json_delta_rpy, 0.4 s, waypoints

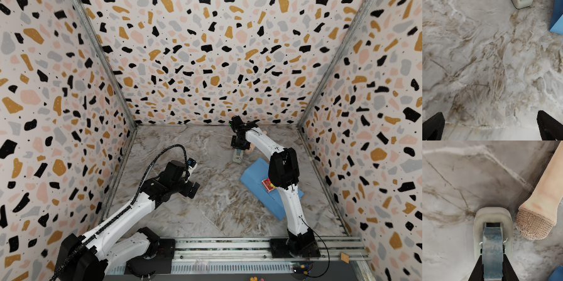R 497 -118 77, 33 -8 -94, -25 -97 0, 17. L 246 149 151, 54 -35 -76, -55 -84 0, 94. Camera -123 59 882, 64 -1 -77, -1 -100 1

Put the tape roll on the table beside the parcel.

{"right": {"position": {"x": -37.3, "y": 8.1, "z": 58.3}, "rotation": {"roll": -0.3, "pitch": 1.7, "yaw": 8.6}, "grip": 0.11}}
